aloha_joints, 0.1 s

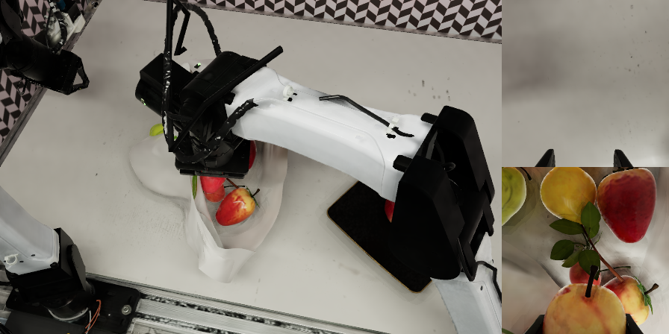R joints 66 125 115 -67 10 56, 219 121 115, 25 12 -96, 15 -98 -8, 47. L joints 25 88 65 -42 16 31, 347 414 125, 48 -9 -87, -18 -98 0, 39. Camera -129 -12 690, 53 11 -84, 20 -98 -1
[0.442, 1.542, 1.141, -0.729, 0.279, 0.549, 0.43, 1.155, 2.184, 2.008, -1.162, 0.170, 0.977, 0.51]

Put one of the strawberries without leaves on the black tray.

[0.442, 1.542, 1.141, -0.729, 0.279, 0.549, 0.44, 1.169, 1.974, 1.872, -1.189, 0.199, 0.955, 0.45]
